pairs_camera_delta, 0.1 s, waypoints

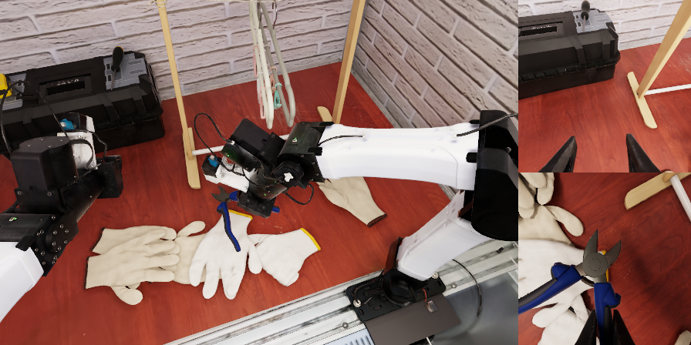R -25 55 693, -35 33 88, 30 -84 44, 14. L -295 -20 635, -5 -42 91, 100 -5 3, 46. Camera 721, 0 -59 -81

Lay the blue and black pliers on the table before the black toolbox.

R: position x=-76 y=-24 z=+21 rotation rx=+0.2 ry=+1.8 rz=+17.2 grip=-14 | L: position x=+35 y=+49 z=-2 rotation rx=+0.3 ry=-0.6 rz=-0.5 grip=+1
